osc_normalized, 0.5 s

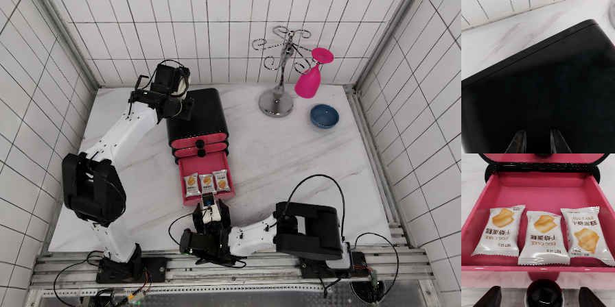R 188 75 44, 89 16 -43, 18 -98 0, 65. L 469 150 200, 60 -19 -78, -31 -95 0, 22. Camera -109 22 884, 50 -2 -86, -3 -100 1

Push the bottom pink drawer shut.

[0.506, 0.100, 0.027, 0.073, -0.283, -0.003, -0.43, 0.000, 0.000, 0.000, 0.000, 0.000, 0.000, 0.53]
